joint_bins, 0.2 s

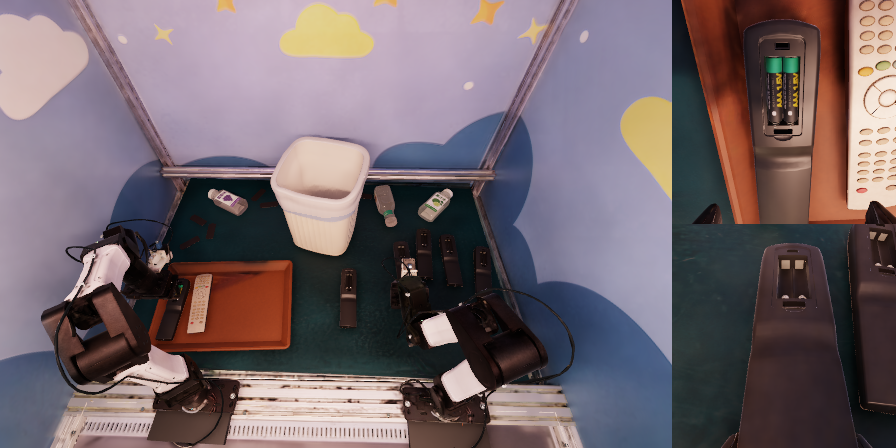R joints 23 89 14 40 21 7, 319 -241 33, 82 -5 -56, 1 -100 10, 48. L joints 33 87 61 -61 3 31, 228 444 102, 7 0 -100, 2 -100 0, 67. Camera -123 -55 895, 61 3 -79, 4 -100 -1

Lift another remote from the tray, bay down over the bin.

127 143 126 147 127 128 117 127 133 132 129 128 126 179
